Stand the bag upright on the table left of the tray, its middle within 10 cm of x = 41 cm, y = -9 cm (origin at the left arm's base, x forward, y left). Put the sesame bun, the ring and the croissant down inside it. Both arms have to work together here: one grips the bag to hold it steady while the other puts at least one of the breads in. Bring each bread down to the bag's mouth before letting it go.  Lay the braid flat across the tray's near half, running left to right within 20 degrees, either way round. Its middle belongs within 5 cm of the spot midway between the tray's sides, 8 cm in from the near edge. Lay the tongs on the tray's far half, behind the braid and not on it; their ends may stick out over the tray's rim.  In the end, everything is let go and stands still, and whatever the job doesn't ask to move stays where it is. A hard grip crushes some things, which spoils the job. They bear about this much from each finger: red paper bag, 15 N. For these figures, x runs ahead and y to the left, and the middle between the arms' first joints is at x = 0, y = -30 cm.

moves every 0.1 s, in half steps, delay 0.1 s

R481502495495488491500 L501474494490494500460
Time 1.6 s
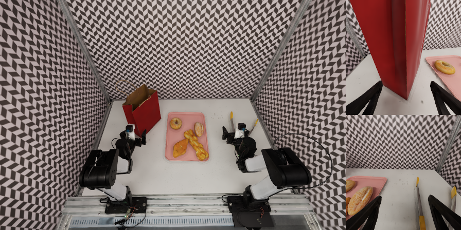C551 R587685384495512599600498505094 L447690384519513597598498481093

R464504490489478480500 L503446488479486499460
R450502486486470473500 L503416482472480500460
R443500487486466470500 L498418484463476499465
R446506490486468473500 L489476480450476499475
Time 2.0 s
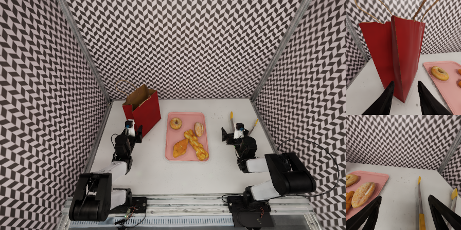C551 R584685382489516598599491513094 L449674383516512598599498485036

R446514490483468472500 L487508474438474499492
R444514488483466472500 L488506469435472498500
R447506488486468476500 L489484470446474500500
R446504487486466476500 L487456467454472501500
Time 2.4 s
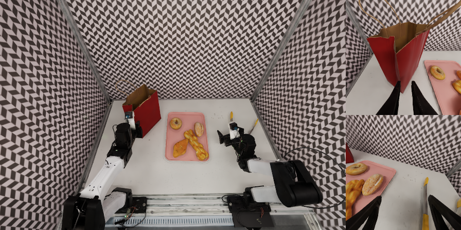C551 R576686381478526594594480527094 L450667382506534594600495495020

R443506484483466472500 L484454461453470502500
R450506486486468476500 L486464463457474501500
R445506482486466473500 L483464470453472502500
R441510481483462470500 L480470472447470501500
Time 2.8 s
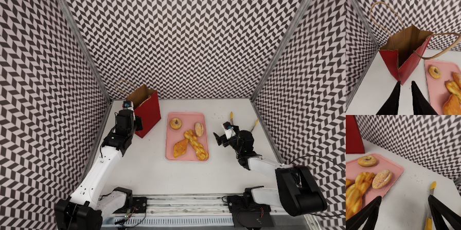C551 R569686380468535588586472542094 L450656380497549587600494507020

R437506479482460468500 L480464501446476500500
R440502479483460470500 L475464520448484498500
R451504477486466473500 L473480521452490497500
R454508475486468476500 L472504530452494495500
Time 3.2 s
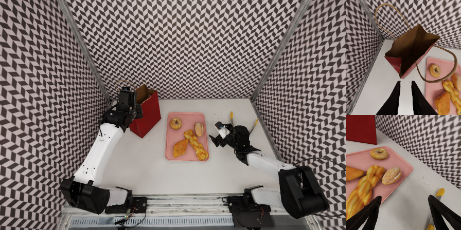C551 R560687379460547579573465558094 L449646385489566575598496518020

R454510475486468476500 L477518536454498493500
R454506478486468476500 L481520546455500492500
R447508478483464472500 L489520524467502493500
R442512475481460469500 L495518494476504496500
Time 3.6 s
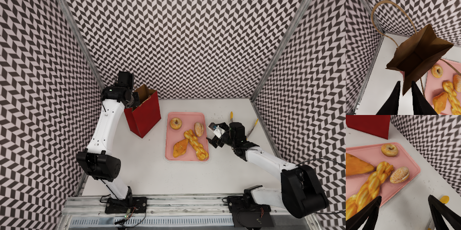C551 R553688377456556570560460570094 L445647396489579561597497522020

R438514470478458466500 L501512469483506498500
R440516466477456465500 L498498476492504499500
R443518464476458463500 L498492484
R447520463474458462500 L497488490
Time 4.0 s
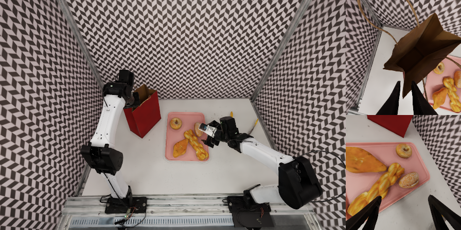C551 R542688375453568556538459583094 L445650395491584554598497521020

R450522463475458459500 L497488493
R453520463475458459500 L496490495
R456520461476460458500 L498494497
R459520458475460459500 L499496498
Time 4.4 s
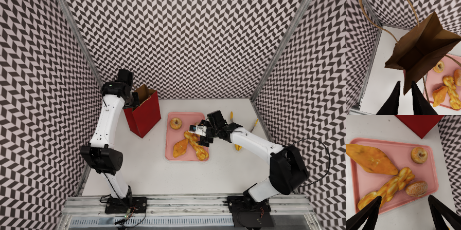C551 R531690372456581539513463592094 L445649394491584553598498520020

R461520457475460459500 L500494500
R463520457473460457500 L500496500
R464520455475458456500 L500496500
R465520453475458456500
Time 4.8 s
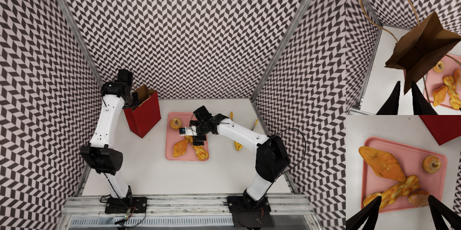C551 R520692370464591523488471595094 L445649394491584553598498520020

R486516457478470466500 L500496500
R493516459479472468500
R497514461479474468500
R487510464481474469500
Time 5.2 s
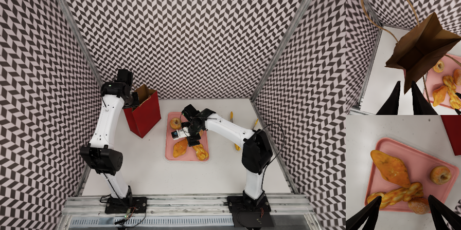C551 R514693367475596512470481594094 L445649393491584553598498520020

R494512464483480475500
R504512463484482477500
R508508468485484478500
R500506474487484480500
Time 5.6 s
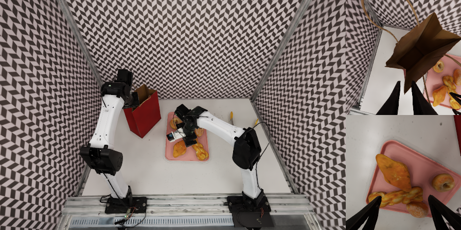C551 R510694365482598506460487591094 L445649393491584553598497520020

R496508473484482480500
R498510468484482480500
R499510467484484480500
R508510468485486481500
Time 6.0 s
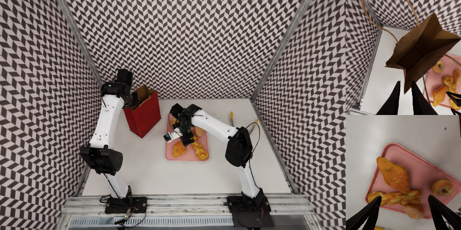C551 R507695364487599503454492588094 L445648393491584554598497520020

R512506470488490484500
R517506473489494486500
R517506476491496489500
R512506480493496491500
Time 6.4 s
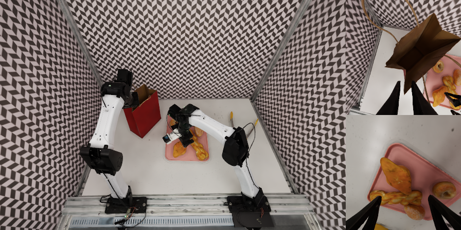C551 R506695363490600500451495587094 L445648394491584554598497520020

R509506480493496491500
R509506483493496491500
R507504487495496494500
R505502493
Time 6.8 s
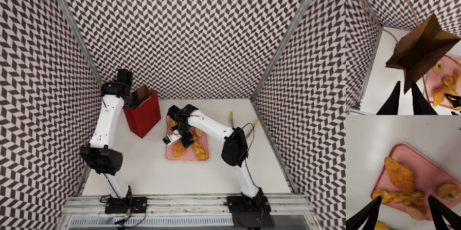C551 R507696361494600497450499587094 L445648394491584554598497520020

R503500498
hold
hold
hold
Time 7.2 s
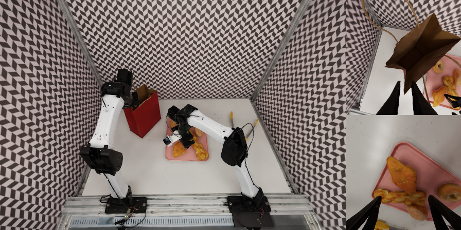C551 R508696360495600496449501586094 L445648394491584554598497520020

R497524500500496500500 L496514501
R494548499500490500500 L491526505
R493568498500490500500 L491532505
R490570500502492503500 L492526509
R485562504504494505500 L499516511
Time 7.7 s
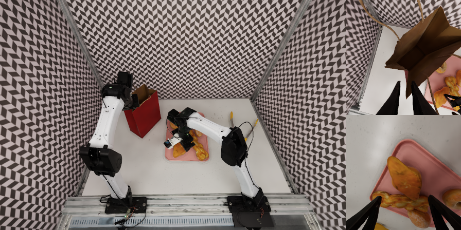C551 R509703359497600494446503584094 L443653393490585552598498521020

R483546508505496506500 L500508510
R483536511505498506500 L501508507
R486534508504498505500 L500508503
R490536503 L500510503
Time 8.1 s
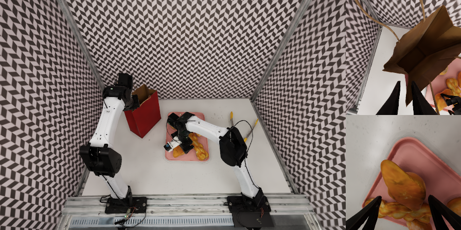C551 R508709359496600495445501583094 L443655395490584553598498521020

R493534501 L500510503
R493532501 L500510503
R494524502 L500508500
R496524501 L500506500
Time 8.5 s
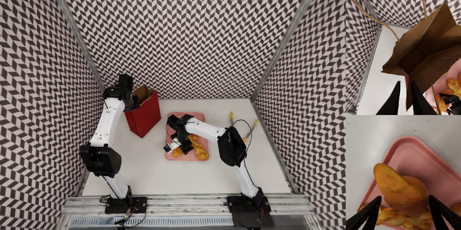C551 R507713359495600496444501583094 L443656395490584553598498521020

R496526498 L500506500
R496526498 L500506500
R496522498 L500506500
R497516500
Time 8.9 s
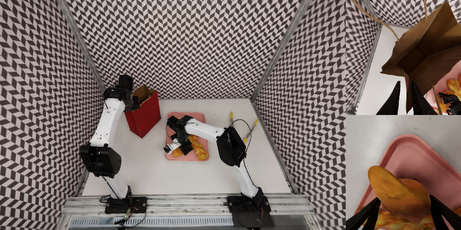C551 R507715359495600496444501583094 L443657396490584554598497521020

R499512498
R499512498 L500504497
R499512498 L500504497
R499510498
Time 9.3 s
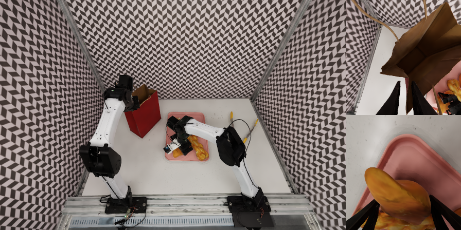C551 R507715359495600496444500583094 L443657396491584554598497521020

R499506498
hold
hold
hold
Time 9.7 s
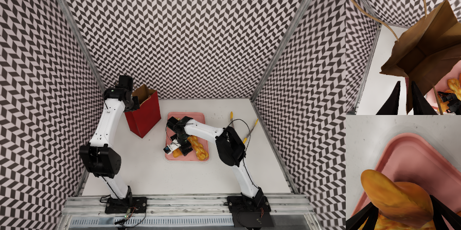C551 R507717359495600496444500583094 L443657395491584554598497520020

hold
R502500499498500501460 L500500500500498500486
R500500500498500501460 L500502500500498500486
R500500500498500501479 L500500500500498500495
R500498500498500501486
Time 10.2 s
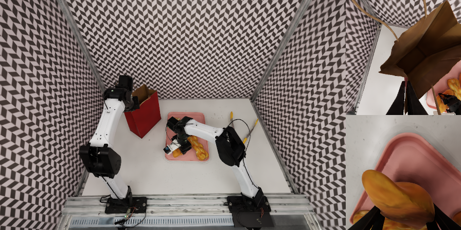C551 R507717359495600496444500583069 L443657395491584554598497520003

R500498500498500501486
R500498500498500501486
R499468498 L498484494
R500440500 L497468490
R497410502500502503490 L493464482500508500500
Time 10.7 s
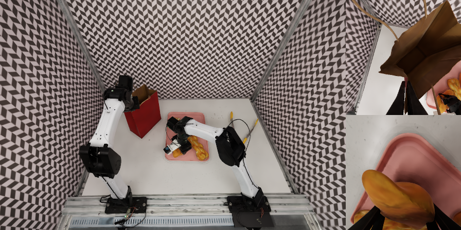C551 R507716359495600496444501583069 L443657395491584554598497520003

R495394504501504507490 L492466481501516502500
R500394500498504507490 L491482476498522501500
R500394497491512517490 L495486468498534501500
R496388498490518529490 L500492464498544501500
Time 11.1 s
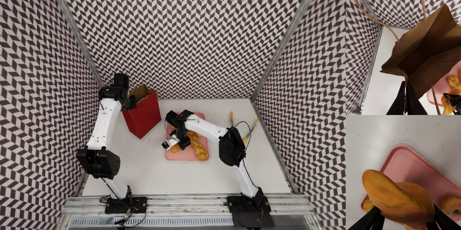C551 R504703360492600496444499583069 L441652393493583555599498516002

R500410500490518526490 L502498470498540501500
R494398502489520532490 L506500475500544500500
R484382502492522537490 L507502474500548500500
R483390501493520536490 L507502479500542500500
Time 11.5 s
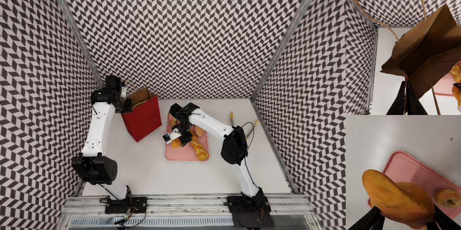C551 R504694362481598490451499587069 L439652387502584554600499499002

R482384499493520539490 L508498478503546500500
R483378501492522542490 L510498474503550500500
R484388502494520538490 L510500474502544499500
R484380502494522541490 L510500471502546499500
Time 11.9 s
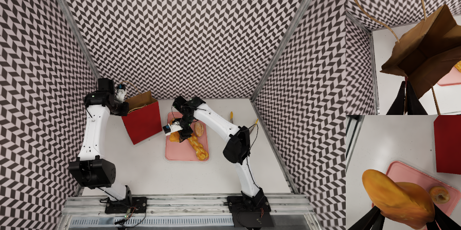C551 R501683364465593488459497591069 L438652383511584553598499481002

R480372501492522542490 L511500468502550499500
R483384501494520538490 L510502471500544497500
R481378502494522541490 L511502468500548497500
R483376501491522543490 L514502466500552497500
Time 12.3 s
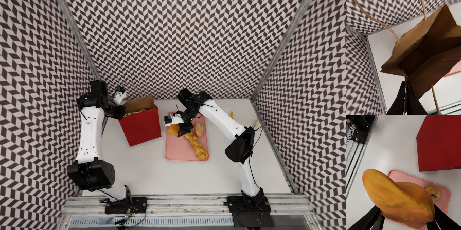C551 R499671366450586488469495595069 L436652380519584551593501464002

R484386502493520539490 L515502468499546496500
R483374504494522543490 L515502468499548496500
R478366505495522548490 L516500469501552494500
R480376503498520542490 L514498476501546494500
